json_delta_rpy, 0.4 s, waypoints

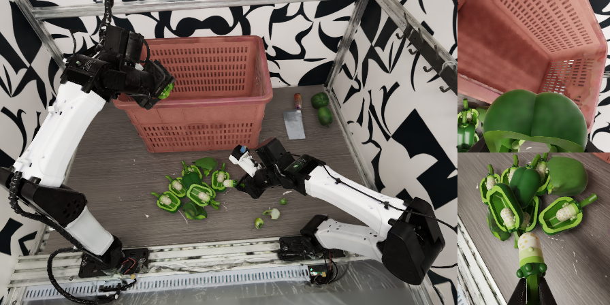R 173 -96 134, 22 61 -76, 73 -62 -29, 13. L 374 104 366, 62 -33 -71, 34 -70 62, 65. Camera -186 -45 841, 57 -3 -82, -7 -100 -2

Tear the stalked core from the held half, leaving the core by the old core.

{"right": {"position": {"x": -7.4, "y": -23.7, "z": -27.5}, "rotation": {"roll": -11.3, "pitch": -4.6, "yaw": 1.5}, "grip": 0.00}, "left": {"position": {"x": 67.1, "y": 19.4, "z": -9.1}, "rotation": {"roll": 11.2, "pitch": -8.4, "yaw": -0.8}, "grip": 0.66}}
